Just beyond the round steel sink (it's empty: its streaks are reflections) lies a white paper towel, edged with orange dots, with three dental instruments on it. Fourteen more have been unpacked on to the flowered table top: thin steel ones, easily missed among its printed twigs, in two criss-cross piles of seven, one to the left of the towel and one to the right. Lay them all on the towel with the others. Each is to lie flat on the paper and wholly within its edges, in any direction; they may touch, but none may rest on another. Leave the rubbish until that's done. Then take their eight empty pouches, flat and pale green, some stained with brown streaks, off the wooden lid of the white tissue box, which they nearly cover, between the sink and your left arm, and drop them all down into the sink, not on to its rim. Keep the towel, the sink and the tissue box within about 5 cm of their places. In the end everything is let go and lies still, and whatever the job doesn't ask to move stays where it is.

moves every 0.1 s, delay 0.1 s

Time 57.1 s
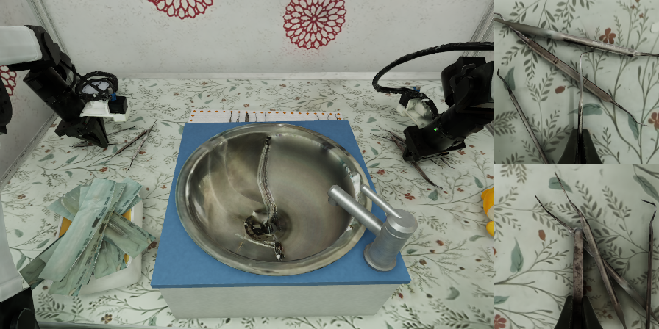C547 R589622369491594534598501522007 L414618382529596502506500400003

R500468502 L506458499500495501498
R499457506 L510460496498490501498
R496450514503501500493 L518460500499484501498
R493445521505501500493 L522456505501479502498
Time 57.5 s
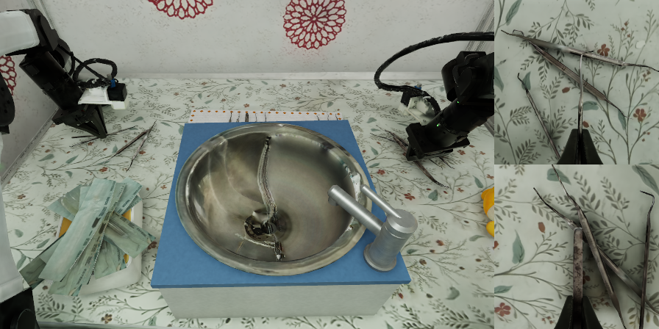C547 R590619368493595529598501521007 L416612382529596500510497400003

R486449527505502500493 L526458508503475502498
R481456530503504500493 L527464508503472502498
R471468531501504501493 L527473510503470502498
R465479531499506501493 L526477514503469502498
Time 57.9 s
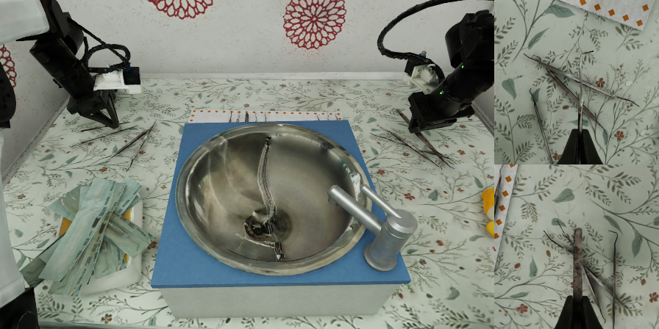C547 R588606377495594534598499518007 L426605382528596504529496404003

R462487526498507502493 L526478516504469503498
R461487525498509501493 L526478517505469503498
R459485523500509501493 L527477517505468503498
R458485522500510501493 L527476518506468503498
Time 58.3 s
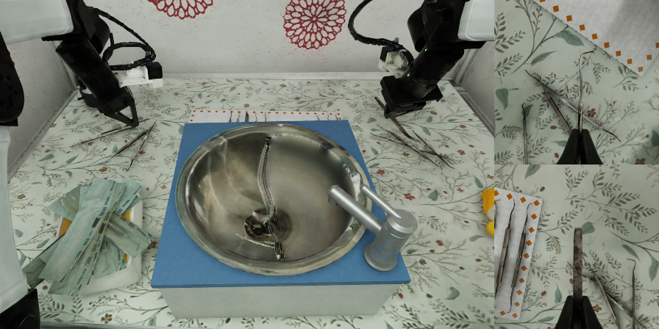C547 R577605387496595531599500514007 L437605383524597507552493415003

R456486516500510501493 L528476519506468503498
R455488513500511501493 L528477519506467503498
R454489508500511501493 L528477519506467503498
R454490506500511501493 L528478519506467503498
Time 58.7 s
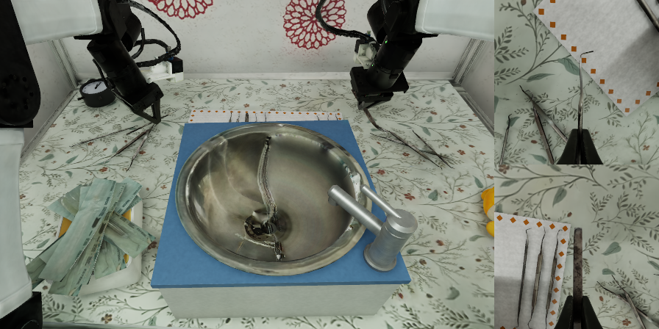C547 R564604393498595531600500507007 L448605385519598512572494431003

R453491503501510501493 L529478521507467503498
R454492500501510501493 L530478524508467503498
R458495497501510501493 L532483525507467502498
R462497496501509501493 L533491523505467502498
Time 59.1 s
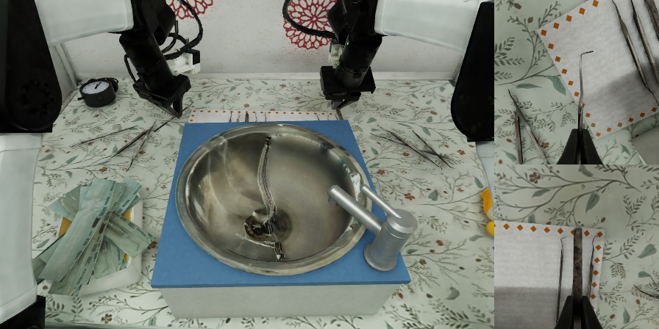C547 R549605394500596530600500500007 L461602387513598518588497452003

R471502496501508500493 L533498520503467502498
R477506497502506500493 L533500517502467503498
R484513500503505500493 L528504515502471503498
R488519502503503501493 L522508512502474503498
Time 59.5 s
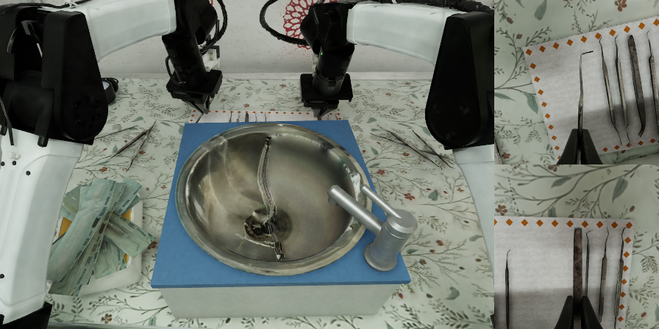C547 R541610392502596528600500494007 L476604391507598521597498476003

R491519503504502501493 L508515508502480503498
R492514506504501501493 L499517507503485503498
R491507508505501501493 L495515508504490502498
R490502509506500501493 L495512511506493502498
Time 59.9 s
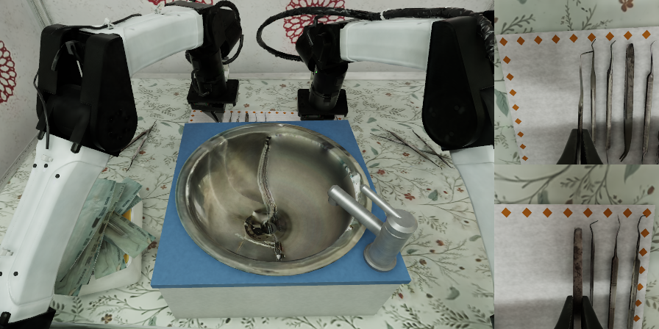C547 R541618391503597526600499492007 L481612391502598518600499491003

R491501506505500501493 L497504514507495501498
R492500505504500501493 L498500515508496501498
R492498505504500501493 L498498514507496501498
R491498505504500501493 L497500512506496502498
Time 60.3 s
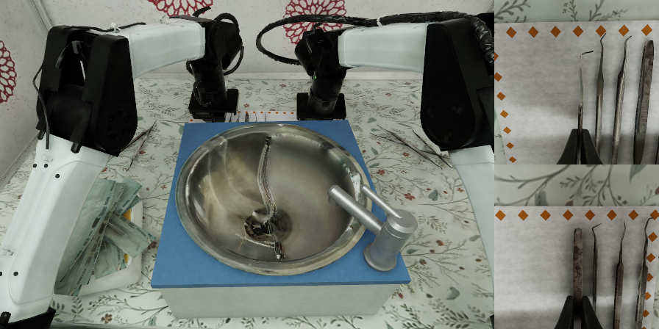C547 R541620392503596527600500491007 L481617391502598518600499493003

R492499504503500501493 L497501511506497502498
R492500503503500500493 L497503510505497502498
R492500503503500500493 L496504509505497502498
R492499503 L497499510506497502498
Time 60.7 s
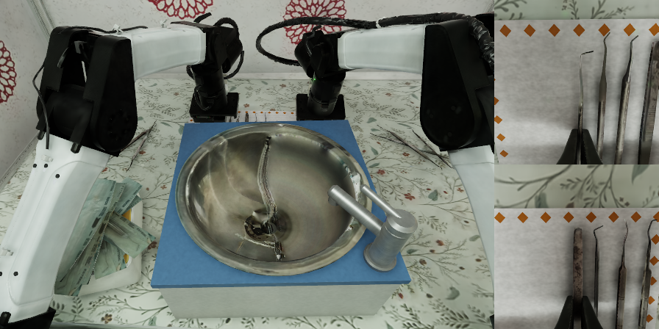C547 R540621392503596528600500491007 L481619391502598519600499494003

R492497503 L497498510505497502498
R492496503503500501493 L497493511506497502498
R492496503 L497493510505498502498
R492496503 L497493510505498502498
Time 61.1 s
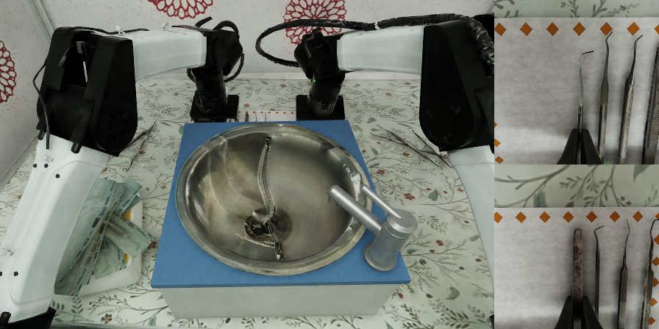C547 R540622392503596528600500491007 L481620391502598519600499494003

R493496502 L497493509505498502498
R495496502 L497493509504498501498
R499497502 L498494507504498501498
R501497502 L499494505
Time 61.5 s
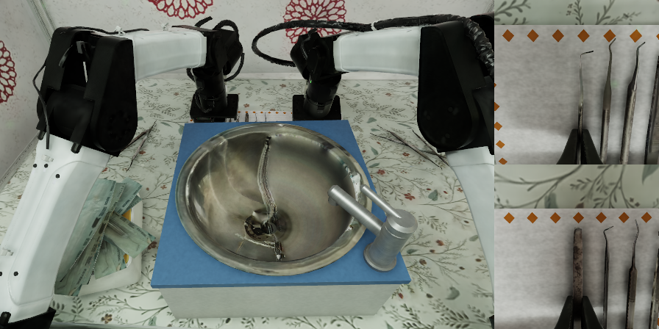C547 R538621392502595530600501491007 L480620392500598522600501495003

R501497502 L500495504
R501497501 L501495502
R501497501 L501495501
R501497501 L501496501
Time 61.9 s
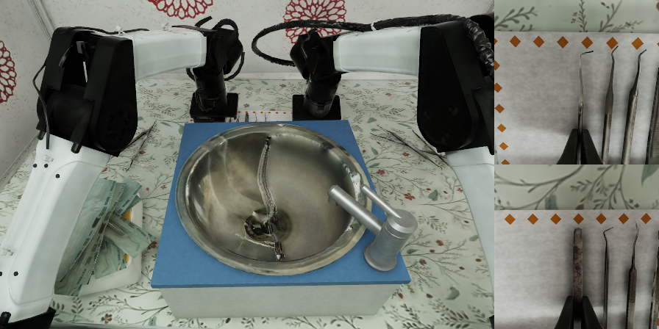C547 R538621393502595530600500491007 L480620393499597523600502497003

R500497501 L501496501
R500497501 L501496501
R500498501 L501496501
R500498501 L501497500
R499498501 L501497500
R499498500 L501497500
R500498501 L501497500
R500498501 L501498499
R499498501
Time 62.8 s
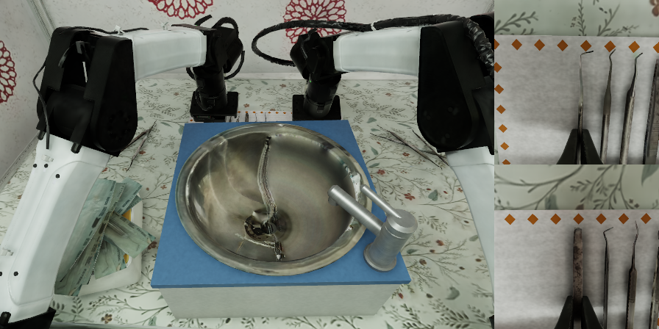C547 R538621393502595530600501491007 L480619394500597524600501497003

R499498500
R500498500
hold
hold
R499499500500499500514 L500499499499500500514
R499499500500499500510 L500499499499500500509
R500499500500499500508 L500499499499500500506
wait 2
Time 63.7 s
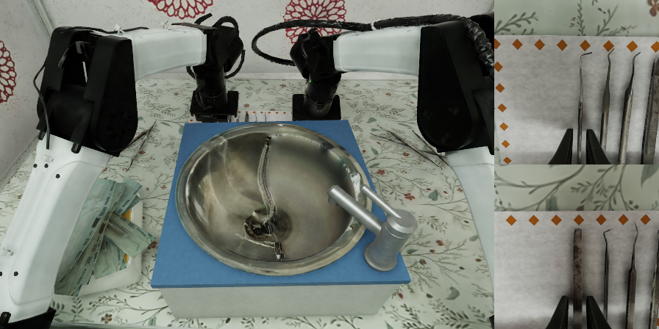C547 R538621393502595530600501491018 L480619394499597524600501497012

hold
hold
R500491500 L500496500
R499484500 L500491500
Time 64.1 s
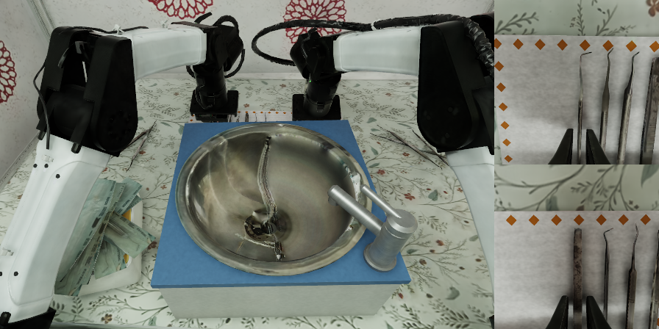C547 R538621393502595530600501491018 L480618393500597524600501497012

R501470499 L499480500
R504459498 L498471499
R516458494498498499500 L492470495
R527459491498497500500 L486473491497501501500
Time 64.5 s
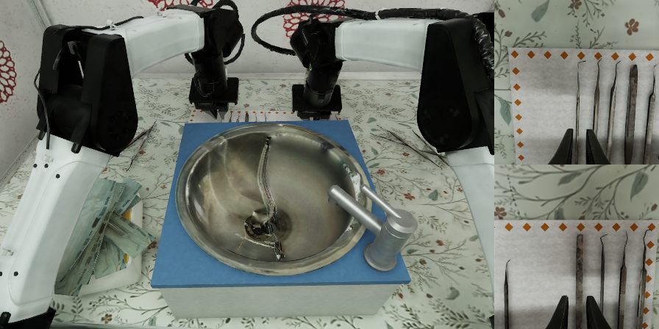C547 R538614394502595531600501492017 L481609395501596527600500496012

R541470488497496500500 L476486485495501502514
R548480487496496500500 L471487485497502501514
R549493485494494500500 L465487488498502501508
R545500485494493500500 L461490491
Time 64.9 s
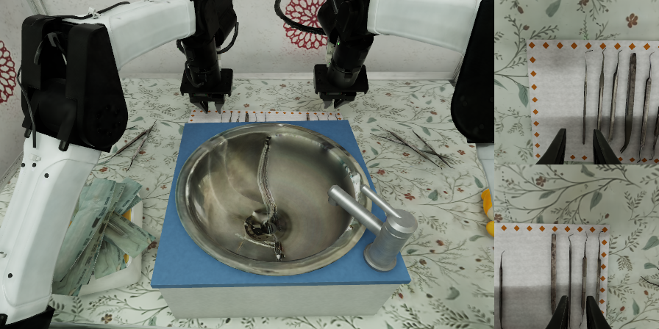C547 R550603392502595532600500494017 L477603391500597523600501496025

R542503484494492500500 L461494494501503500500
R541501485495491501500 L460499491501504500500
R527498490497492501500 L472500497502504500500
R527497491498492502500 L473500498503505500500
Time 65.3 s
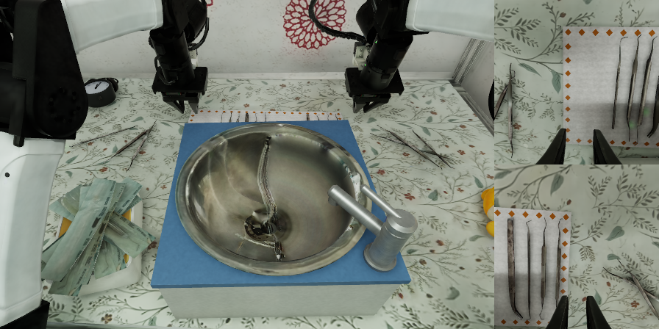C547 R565604389502597526600498498017 L464601387499598521600501496025

R529499489497492502500 L471500497503505500500
R537500487496492502500 L465502492501505500500
R529499490497494502500 L470500496502504500500
R531500488497494502500 L470500497503504500500
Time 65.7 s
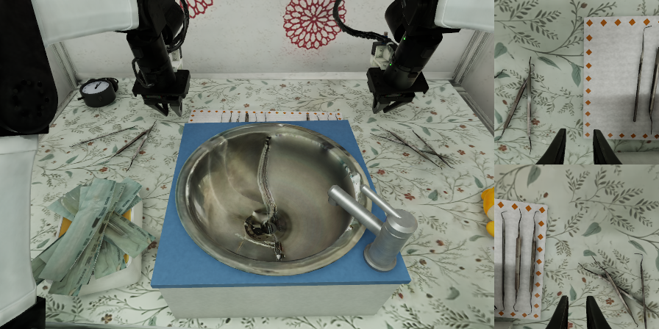C547 R576603387501597525600498503017 L455600385500598521600501494025

R530502486496493502500 L471502494502505500500
R534502484496492502500 L466504491501505499500
R526501487497493502500 L472503495501504499500
R528503486496494502500 L473504496502504500500
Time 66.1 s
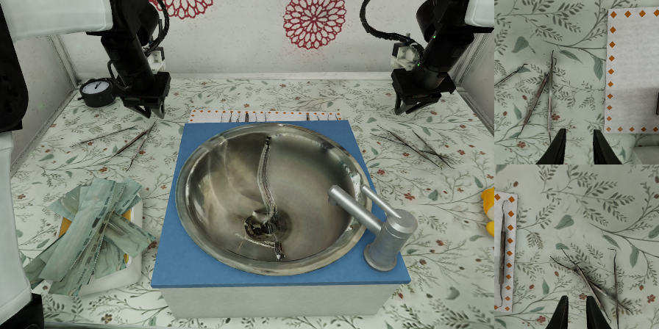C547 R587603385500597523600498507017 L446600383501598521600501492025

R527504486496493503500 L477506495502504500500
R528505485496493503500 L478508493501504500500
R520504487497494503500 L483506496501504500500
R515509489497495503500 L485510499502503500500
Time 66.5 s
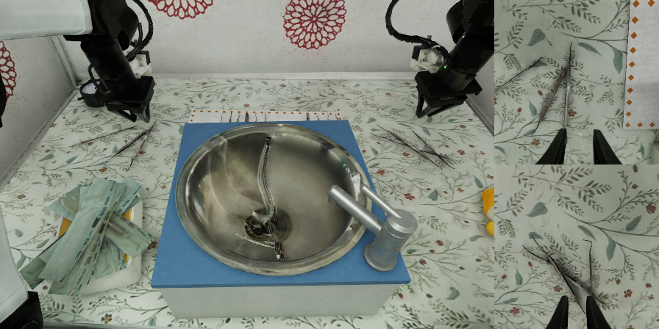C547 R598603383500598521599498511017 L439601381501598521600501491025

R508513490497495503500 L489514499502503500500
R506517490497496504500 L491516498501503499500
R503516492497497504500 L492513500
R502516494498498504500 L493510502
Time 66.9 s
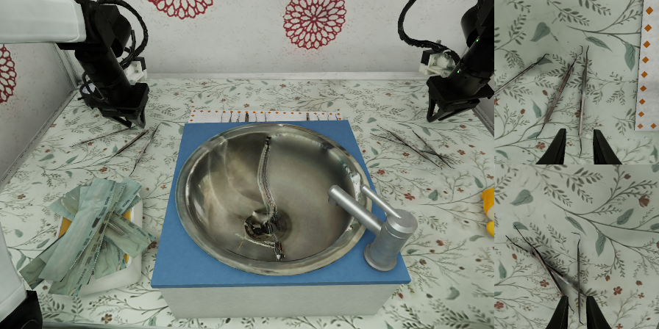C547 R602605381499598520599498515017 L436604380501598521599501490025

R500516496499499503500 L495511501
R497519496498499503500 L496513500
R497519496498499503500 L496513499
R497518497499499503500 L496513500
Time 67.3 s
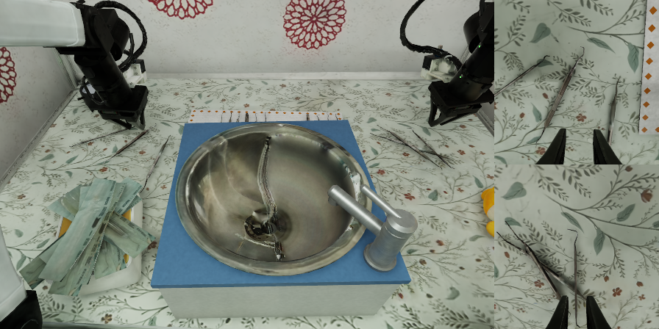C547 R603607380499598520599498515017 L436606380502597522599501489025

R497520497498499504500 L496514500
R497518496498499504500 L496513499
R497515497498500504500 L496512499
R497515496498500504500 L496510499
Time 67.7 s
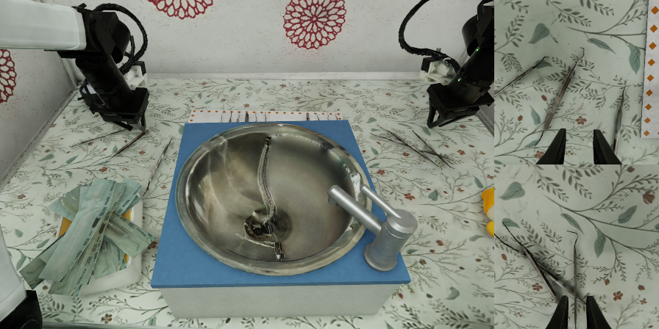C547 R603608381499598520599498516017 L436607381502597523599501489025

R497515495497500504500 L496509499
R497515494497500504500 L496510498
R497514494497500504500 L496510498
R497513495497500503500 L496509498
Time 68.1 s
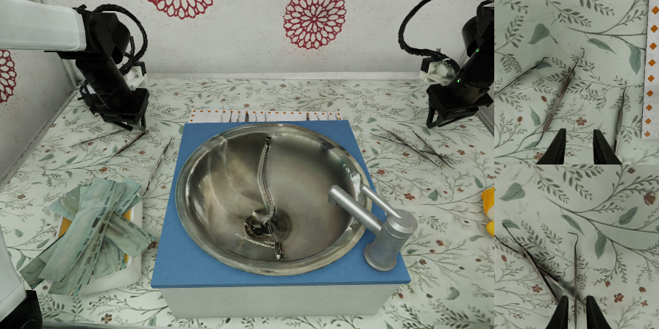C547 R603609381498598521599499516017 L436608381502597523599500489025

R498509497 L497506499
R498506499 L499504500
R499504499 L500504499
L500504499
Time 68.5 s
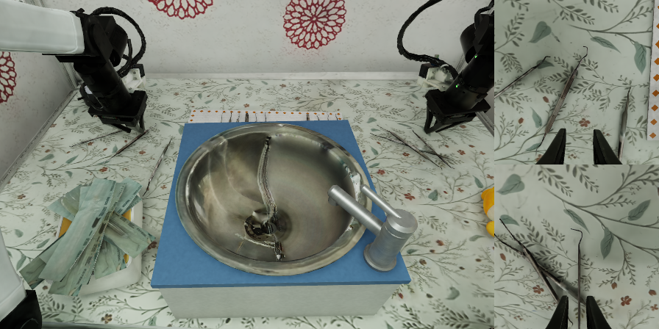C547 R603612380496598519599501516017 L435609381503597524599500488025

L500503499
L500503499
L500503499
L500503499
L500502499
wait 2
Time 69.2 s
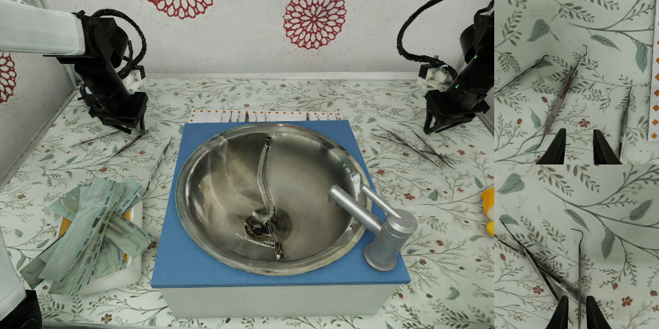C547 R602612380496598519599501516017 L435610381503597523599500488025

hold
R501502500 L504500496500500501507
R502504499 L509499492500500500507
R502508500 L519498483501500500500
R503511500 L528492479504500500500
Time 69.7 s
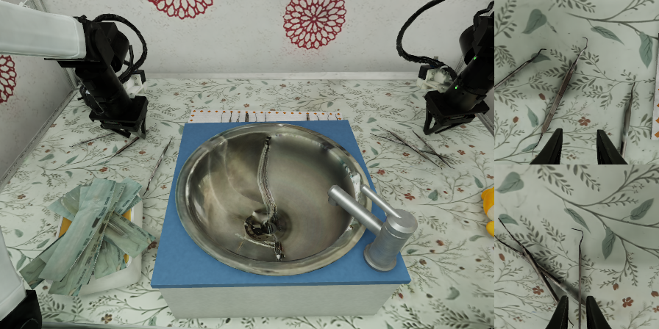C547 R602613380496598518599502516017 L435612378503598520599500488031

R504514501 L534488478506500500500
R504515501 L532484485509499500500
R503511502 L522484494509497500500
R502509503 L512493499508497501500
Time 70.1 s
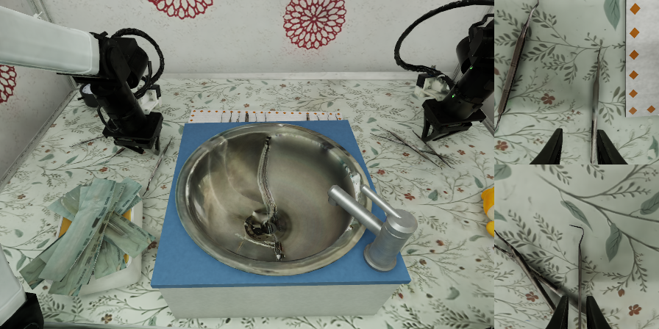C547 R603618379495598517599502516017 L445614368504598519599499485031

R502506504 L507499502507497501500
R502506504 L505501502507497501500
R502506503 L506499504507498501500
R502504502 L505493507507498500500
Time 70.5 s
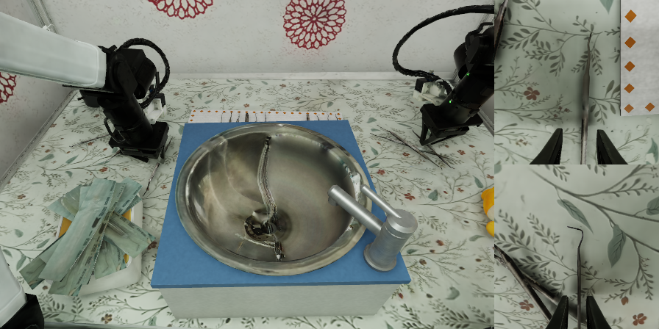C547 R603620379495598518599502516017 L447618365503598520599499486031

R502503501 L504492509507498500500
R502502502 L503494508506498501500
R502502501 L502497505505499501500
R502502501 L502497504504499501500
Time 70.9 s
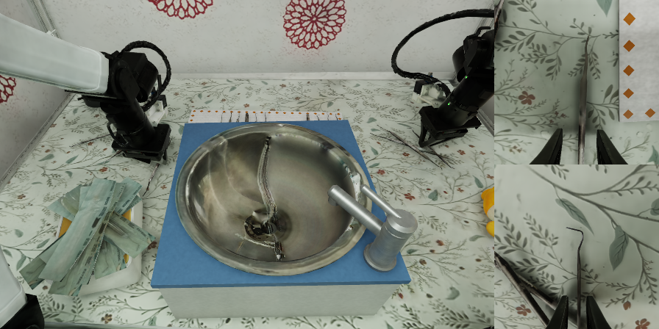C547 R603622379495598518599502516017 L447619366504597522599499487032

R501502501 L502499504503499501500
R501503501 L502499505503499501500
R502502501 L502499504503499501500
L502500503
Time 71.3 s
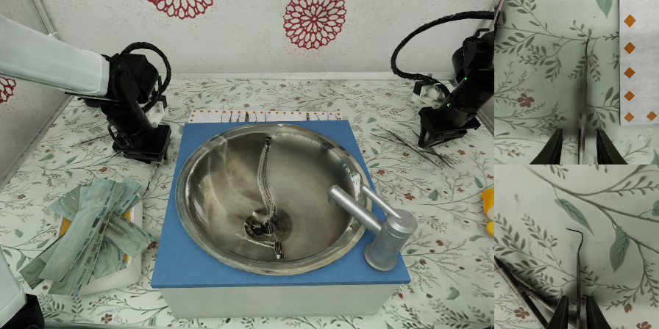C547 R603622379496598518599502516017 L447620367504597524599499487032

L502499501
L502499502
L502498502
L502498502
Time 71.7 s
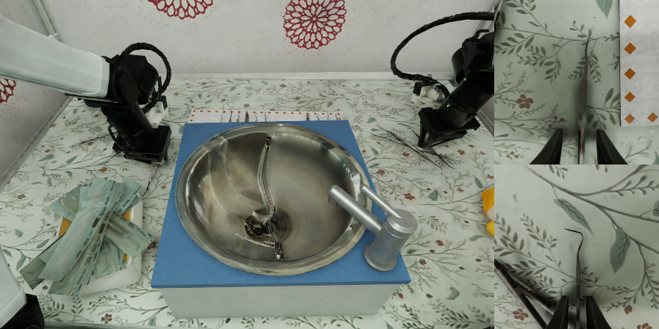C547 R603623379496598518599501516017 L447620367504597524599499487032

L501498501
hold
hold
hold
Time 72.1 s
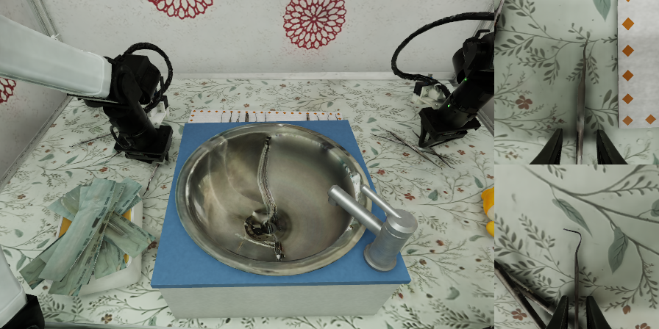C547 R603623380496598519599501516017 L448620367503597525599500487032

hold
hold
R500500500500500500482 L501500500500500500468
R500500500500500500482 L501502501500500500468
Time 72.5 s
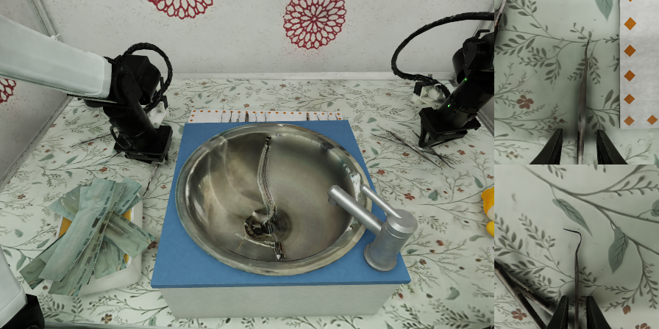C547 R603623379496598519599501516011 L448620367503597525599501488022

R500500500500500500495 L501502501500500500488
hold
L500501500
R500499500
R500492500 L500494500
R500484500 L500488500
R498467501 L500475501
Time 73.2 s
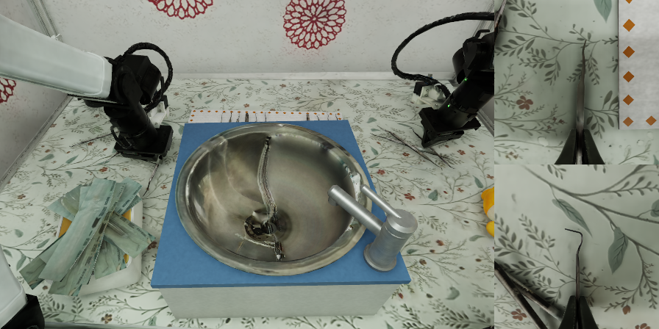C547 R603623379496598518599501516002 L448620367503597525599501488005

R497449503 L500462504
R487442511502502500498 L502452514
R476442513503503500498 L503447521
R465456510501505500498 L504454526
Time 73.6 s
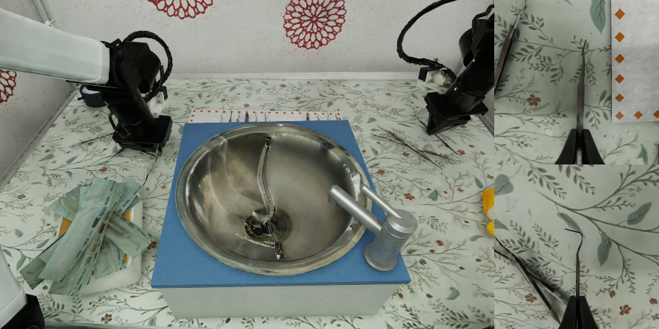C547 R603613382496598519599501515002 L448613370502597525599501488005

R454469509500506500498 L505468525
R452477509500508500498 L505484523496499500496
R468485506500508500498 L503497512494499501496
R471490505500509500498 L506497513495499501496
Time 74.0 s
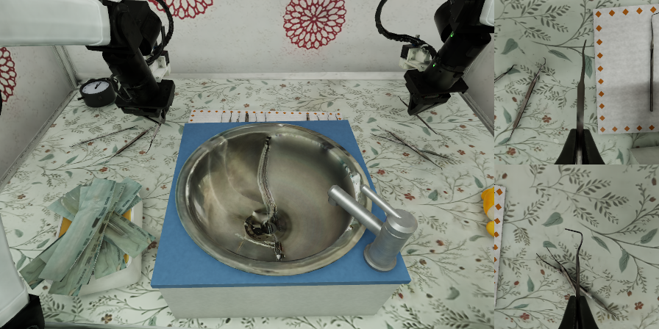C547 R590604387495598521599502514002 L451602381503596529599500488005

R468493505500509499498 L509494518496498500496
R462492509501509499498 L512490528
R466491509502507499498 L509492521
R463491507502507499498 L511496515497498501496
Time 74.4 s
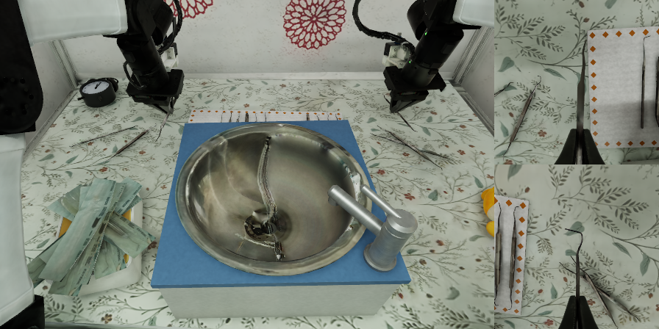C547 R580604389496598521600502509002 L455601389503596528599500489005

R464491506502509499498 L514497513497497501496
R460491507502509499498 L519497519498497501496
R469492506502508499498 L515498513497498501496
R466493504502508499498 L514499505497497501496
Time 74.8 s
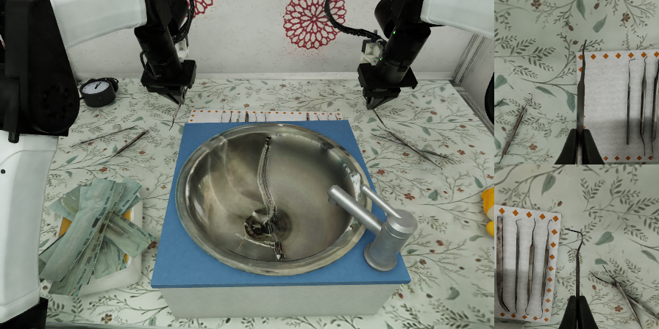C547 R568603391497598522600502505002 L461600396503596528600500491005

R465493503502508499498 L514500499496497501496
R460493504503509499498 L518500500497496501496
R467493503503507499498 L515500500498497500496
R466495500502507499498 L514504494497497501496
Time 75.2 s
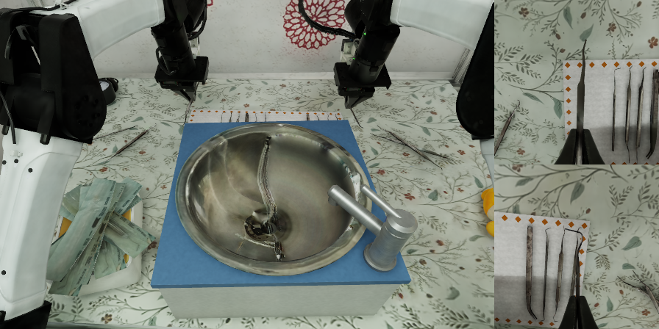C547 R556604393498597523600502502002 L467600398502596528600500493005

R465496500502508499498 L512506490497497501496
R460496502503508499498 L514508491498497501496
R469496501502507498498 L511508493498498501496
R469502498502507498498 L509516493
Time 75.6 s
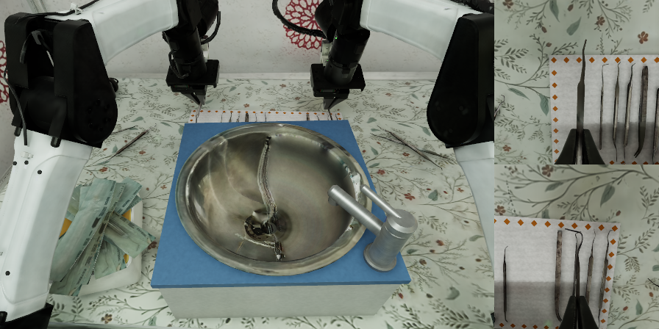C547 R544605394499597524600502498002 L472601395501597526600500494005

R471508497502507498498 L506521495500498500496
R478507497502507498498 L503520496
R485512500503506499498 L503511502503498499496
R490513503504504499498 L503502509507498498496
